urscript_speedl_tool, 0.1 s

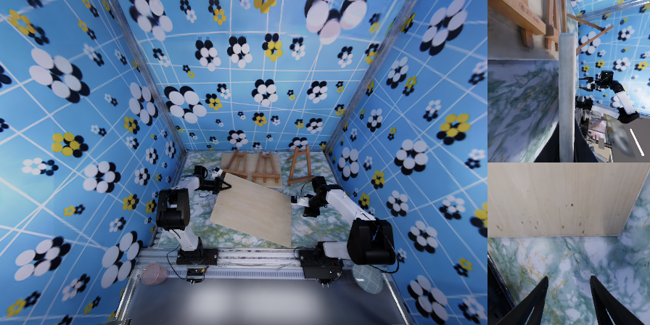R 320 828 331, -21 98 4, 24 1 97, 60. L -105 758 444, 94 34 10, 35 -94 -7, 9. Camera 905, -2 77 64, 100 3 0

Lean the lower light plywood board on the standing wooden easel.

speedl(in_tool([-0.004, -0.001, -0.003, 0.00, 0.00, 0.00]), a=5) # right
rq_move(89) # right
speedl(in_tool([0.000, 0.000, 0.000, 0.00, 0.00, 0.00]), a=5) # left
rq_move(255) # left
